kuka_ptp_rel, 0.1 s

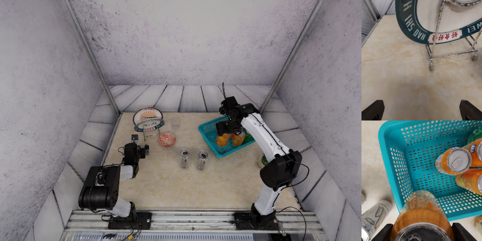R joints 20 105 109 -76 3 6, 386 -181 226, 30 6 -95, 21 -98 1, 65. L joints 1 88 24 35 -5 0, 384 325 81, 87 9 -48, 8 -100 -6, 88. Camera -125 53 898, 66 1 -75, 0 -100 -1

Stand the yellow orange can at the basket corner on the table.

R: PTP_REL {A1 -0.10, A2 -3.03, A3 -3.23, A4 0.03, A5 -0.09, A6 -0.27}
R: GRIP(60.1)
